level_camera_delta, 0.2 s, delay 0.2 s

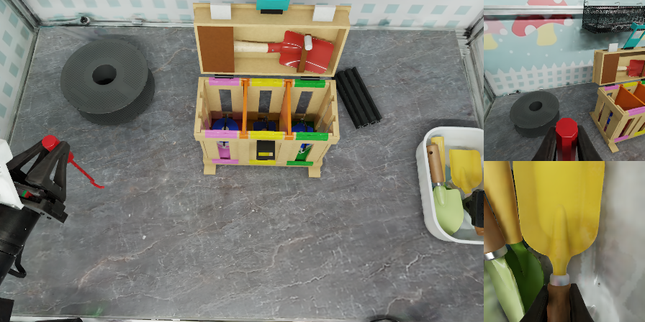R 467 683 146, 3 94 33, 100 -2 -5, 21. L -268 443 173, 28 13 95, 96 0 -28, 18. Camera 729, -1 94 33, 100 1 0

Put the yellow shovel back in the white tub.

R498514503503500500479 L500500500500500500482
